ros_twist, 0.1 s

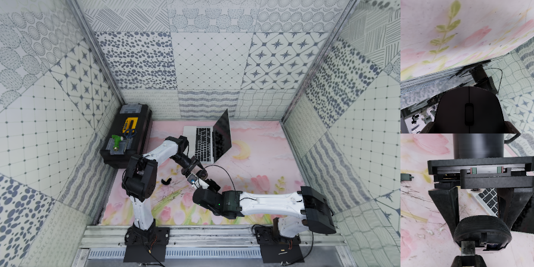R 195 52 165, 76 33 -56, 60 -69 41, 13. L 252 54 123, -40 -74 -54, 61 -65 44, 56. Camera -105 61 907, 63 -1 -78, -1 -100 0

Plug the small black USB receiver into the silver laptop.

right_twist: {linear: {x: 0.003, y: 0.005, z: -0.001}, angular: {x: 0.04, y: -0.04, z: 0.01}}
right_gripper: {position: 0.007}
left_twist: {linear: {x: -0.005, y: 0.000, z: 0.001}, angular: {x: 0.00, y: 0.00, z: 0.00}}
left_gripper: {position: 0.015}
